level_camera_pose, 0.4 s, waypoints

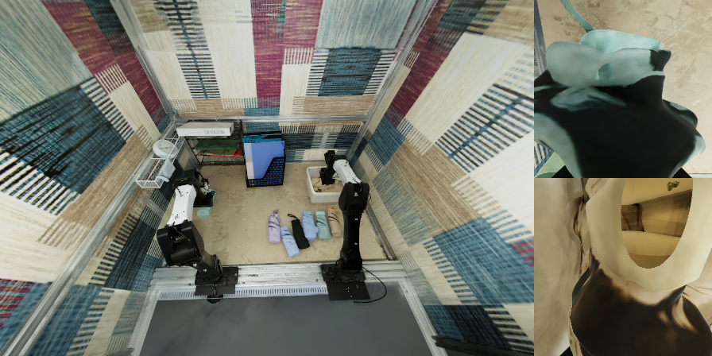R 365 823 629, -1 99 16, 4 16 -99, 46. L -329 734 413, -1 98 19, 100 0 3, 46. Camera 889, -1 78 63, 100 1 0
R591706407499599516504516401046 L418683353499598519600500503046

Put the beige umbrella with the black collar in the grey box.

R592706410499598519504519402033 L418683353499598519600500503033
